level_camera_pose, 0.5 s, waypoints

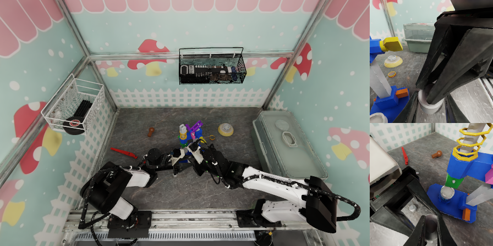R 34 709 350, -63 54 56, 66 -1 75, 15. L 26 736 350, 98 10 19, 19 0 -98, 33. Camera 883, 0 78 63, 100 0 0
R508677338437554556566499575015 L507684338598510519519500402033

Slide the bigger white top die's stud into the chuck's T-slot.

R509678337437555555566500575024 L493687347592507538538502407021
